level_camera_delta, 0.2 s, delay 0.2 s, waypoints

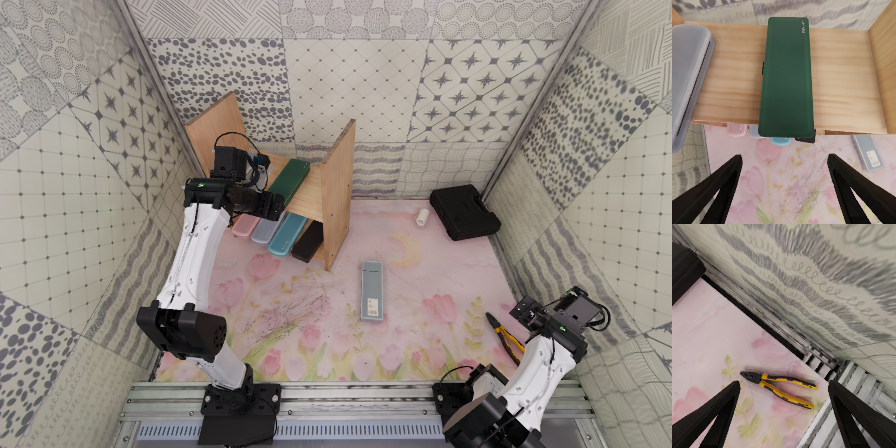R 547 746 276, 50 76 42, 64 0 -77, 92. L -187 569 530, 20 77 61, 95 0 -32, 90. Camera 898, 0 78 63, 100 -1 0

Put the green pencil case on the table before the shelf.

R500500500500501500500 L503498500500501498501
